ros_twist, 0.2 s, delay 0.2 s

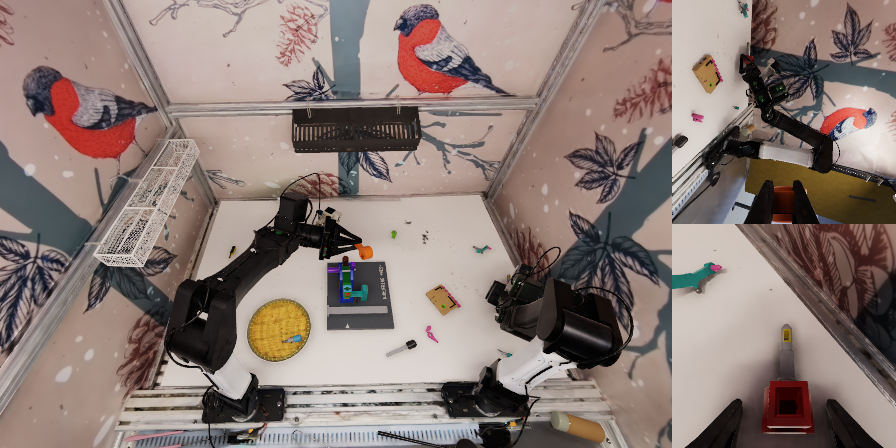R 301 -477 19, 66 -41 -63, -52 -85 0, 55. L 319 13 276, -6 -98 -19, 16 -20 97, 14. Camera -119 63 883, 64 0 -77, -2 -100 -1

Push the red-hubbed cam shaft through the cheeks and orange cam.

right_twist: {linear: {x: 0.002, y: -0.001, z: -0.002}, angular: {x: 0.01, y: 0.00, z: 0.02}}
right_gripper: {position: 0.012}
left_twist: {linear: {x: 0.000, y: 0.000, z: 0.000}, angular: {x: 0.00, y: 0.00, z: 0.00}}
left_gripper: {position: 0.000}
